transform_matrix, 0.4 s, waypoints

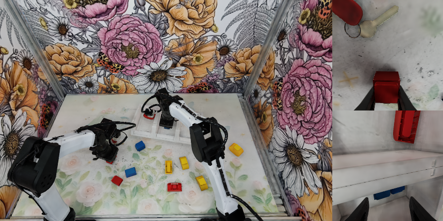R 495 -78 62, 37 5 -93, 91 -21 35, 58. L 301 196 23, 12 -5 -99, -37 -93 0, 31. Camera -146 -68 885, 65 0 -76, -1 -100 0
right matrix: 0.176 0.912 0.371 0.495 0.977 -0.208 0.048 -0.078 0.121 0.354 -0.927 0.062; gripper: 0.058
left matrix: 0.923 -0.367 0.117 0.301 -0.364 -0.930 -0.050 0.196 0.127 0.003 -0.992 0.023; gripper: 0.031

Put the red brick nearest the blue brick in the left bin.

right matrix: 0.315 0.896 0.312 0.463 0.935 -0.349 0.058 -0.140 0.161 0.274 -0.948 0.144
left matrix: 0.654 -0.714 0.251 0.357 -0.726 -0.685 -0.061 0.155 0.215 -0.142 -0.966 0.102; gripper: 0.000
